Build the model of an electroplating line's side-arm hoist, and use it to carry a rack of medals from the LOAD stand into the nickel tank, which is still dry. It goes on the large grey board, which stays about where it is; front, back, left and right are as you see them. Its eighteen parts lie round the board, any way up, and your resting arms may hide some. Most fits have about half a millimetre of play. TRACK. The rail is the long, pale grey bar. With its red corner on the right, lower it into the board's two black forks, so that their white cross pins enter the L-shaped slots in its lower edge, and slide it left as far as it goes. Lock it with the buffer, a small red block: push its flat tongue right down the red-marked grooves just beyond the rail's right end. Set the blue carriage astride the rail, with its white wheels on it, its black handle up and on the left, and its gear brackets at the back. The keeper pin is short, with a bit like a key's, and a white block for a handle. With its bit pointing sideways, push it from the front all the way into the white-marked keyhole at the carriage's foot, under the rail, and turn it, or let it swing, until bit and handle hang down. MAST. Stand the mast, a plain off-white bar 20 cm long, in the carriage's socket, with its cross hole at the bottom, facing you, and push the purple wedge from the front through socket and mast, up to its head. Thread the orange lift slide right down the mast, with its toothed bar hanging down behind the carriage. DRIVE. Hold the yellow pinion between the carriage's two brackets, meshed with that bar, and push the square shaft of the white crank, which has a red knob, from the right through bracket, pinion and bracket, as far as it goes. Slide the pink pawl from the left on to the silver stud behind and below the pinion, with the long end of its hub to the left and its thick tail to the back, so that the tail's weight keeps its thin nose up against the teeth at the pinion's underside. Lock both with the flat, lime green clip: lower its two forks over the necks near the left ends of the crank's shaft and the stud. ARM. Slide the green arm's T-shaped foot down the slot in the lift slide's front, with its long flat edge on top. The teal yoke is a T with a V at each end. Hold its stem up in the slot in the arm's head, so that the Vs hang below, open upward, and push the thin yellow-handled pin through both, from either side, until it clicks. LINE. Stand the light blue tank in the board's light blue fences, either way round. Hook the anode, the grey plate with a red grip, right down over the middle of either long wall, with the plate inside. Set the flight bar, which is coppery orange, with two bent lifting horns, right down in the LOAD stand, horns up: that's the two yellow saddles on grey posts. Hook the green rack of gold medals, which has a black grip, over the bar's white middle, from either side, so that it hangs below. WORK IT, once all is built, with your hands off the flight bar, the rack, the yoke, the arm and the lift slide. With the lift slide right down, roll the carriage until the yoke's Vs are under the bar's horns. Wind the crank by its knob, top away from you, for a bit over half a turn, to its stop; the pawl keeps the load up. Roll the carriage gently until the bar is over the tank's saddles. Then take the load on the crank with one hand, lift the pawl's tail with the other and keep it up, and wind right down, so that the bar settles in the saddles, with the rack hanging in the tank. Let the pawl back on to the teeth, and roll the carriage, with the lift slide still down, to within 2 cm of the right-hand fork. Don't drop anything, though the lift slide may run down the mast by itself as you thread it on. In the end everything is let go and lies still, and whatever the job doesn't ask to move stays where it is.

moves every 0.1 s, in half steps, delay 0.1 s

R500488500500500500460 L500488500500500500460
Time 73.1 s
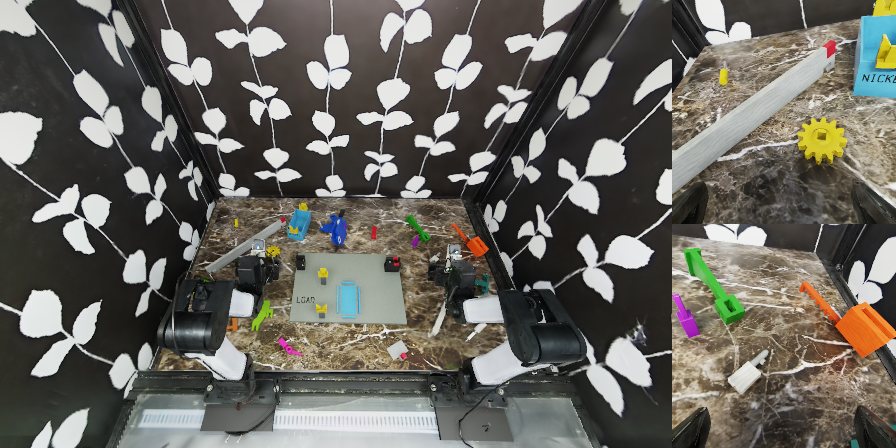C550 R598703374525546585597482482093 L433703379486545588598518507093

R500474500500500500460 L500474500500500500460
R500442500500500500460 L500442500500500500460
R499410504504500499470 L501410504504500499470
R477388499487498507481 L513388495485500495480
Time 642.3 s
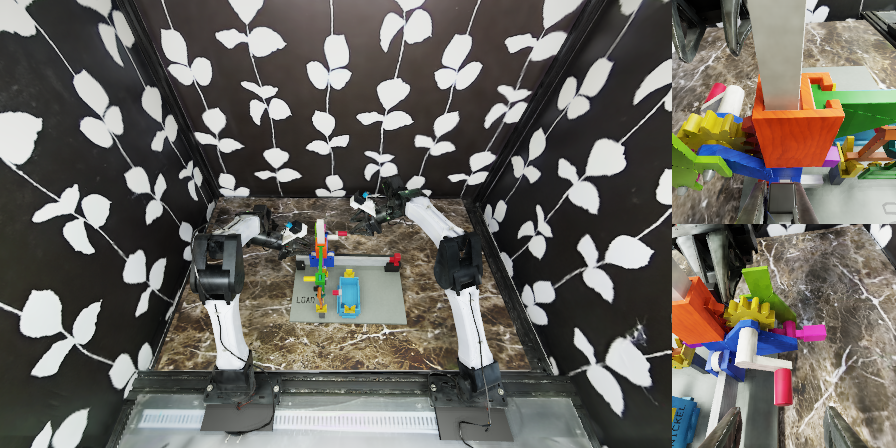C550 R512683398415552496504513599051 L479688377591541500499502400014

R499500496495498505500
hold
hold
hold
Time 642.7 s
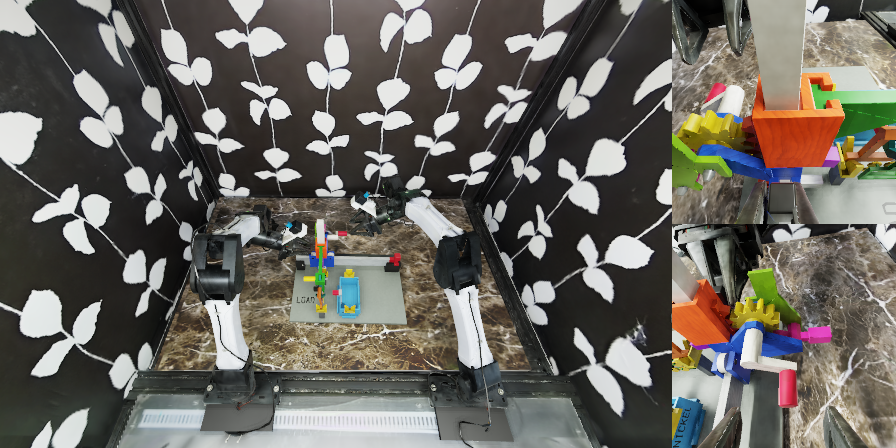C550 R512683397413550494502516599051 L479688377591541500499502400014

hold
hold
R496510501502500500483
R490520500502500500483
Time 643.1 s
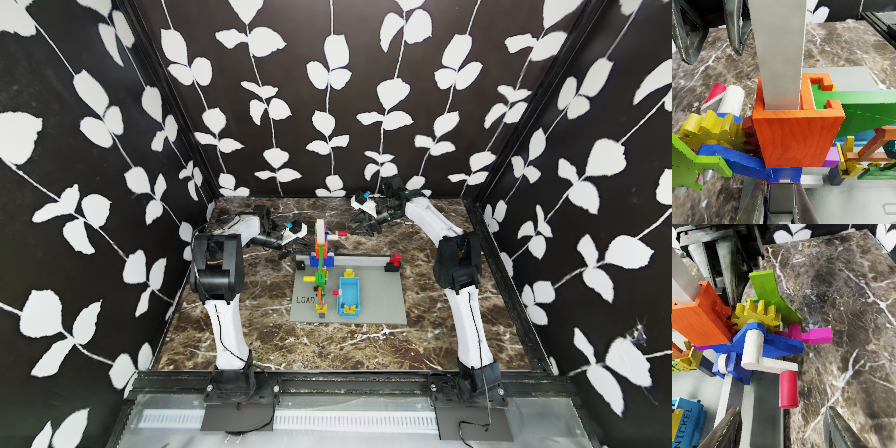C550 R512683397413549494502516599047 L479688377591541500499502400014

R485528499502500500490
R483536498
R485536499
R484534499502500500500
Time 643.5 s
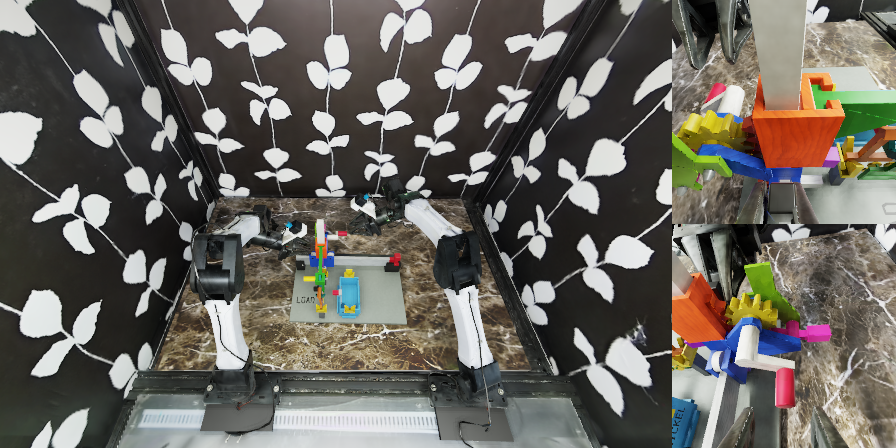C550 R512685397413549495502514599034 L479688377591541500499502400014

R481534496
R481536496
R477532497
R475530497
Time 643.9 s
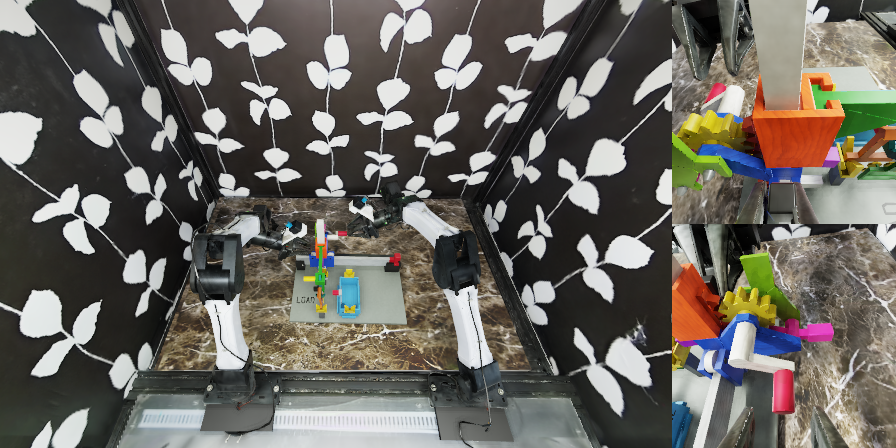C550 R510688397413548495501513599034 L479688377591541500499502400014

R474528495
R476530495
R481528496
R483528498
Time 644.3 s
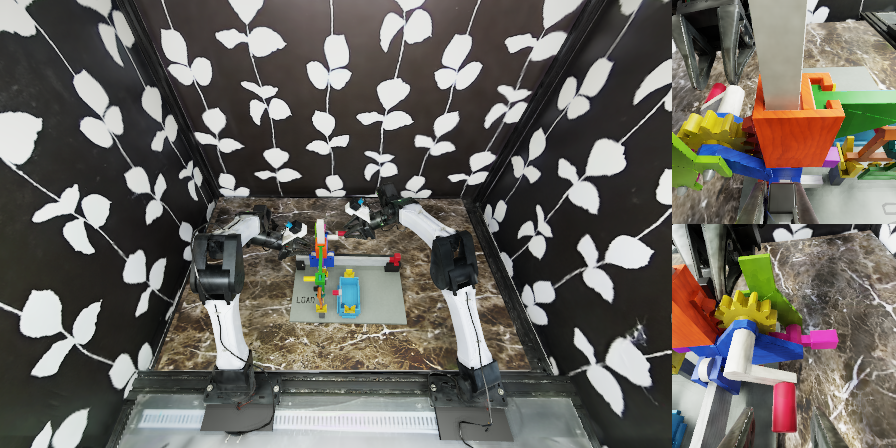C550 R507689397412548494500512599034 L479688377591541500499502400014

R483530498
R483530498
R487528497
R491526496499502494500
